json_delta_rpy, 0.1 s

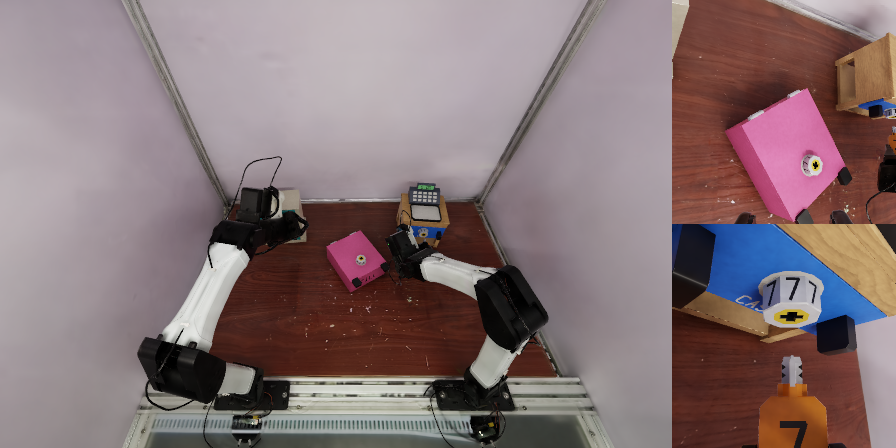R 408 -234 108, 66 -57 -50, -6 -70 72, 29. L 368 174 289, 61 -46 -65, -4 -83 55, 35. Camera -112 59 873, 64 1 -77, 0 -100 -2

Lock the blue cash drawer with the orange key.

{"right": {"grip": 0.00}, "left": {"grip": 0.37}}
